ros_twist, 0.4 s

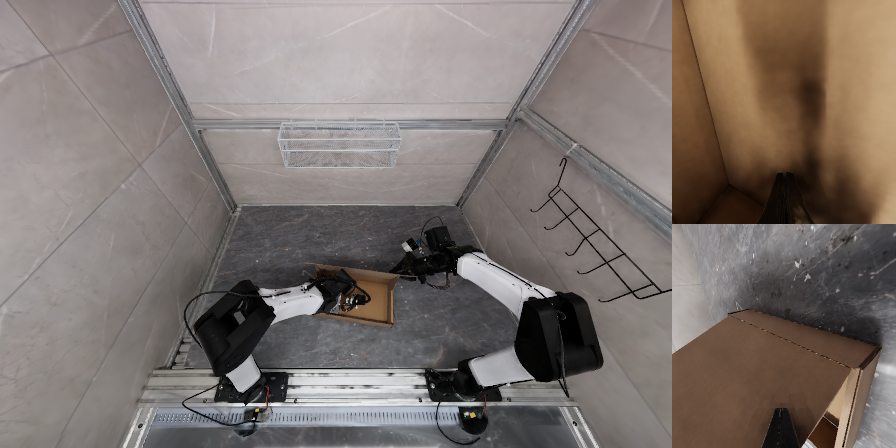R 305 -132 125, 13 73 -67, -15 -65 -75, 0. L 275 75 15, 45 -6 -89, -88 12 -45, 0. Camera -51 66 801, 65 -1 -76, 0 -100 0

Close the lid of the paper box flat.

right_twist: {linear: {x: -0.001, y: 0.002, z: 0.002}, angular: {x: 0.00, y: -0.02, z: 0.00}}
right_gripper: {position: 0.000}
left_twist: {linear: {x: 0.000, y: 0.000, z: 0.000}, angular: {x: 0.00, y: 0.00, z: 0.00}}
left_gripper: {position: 0.000}
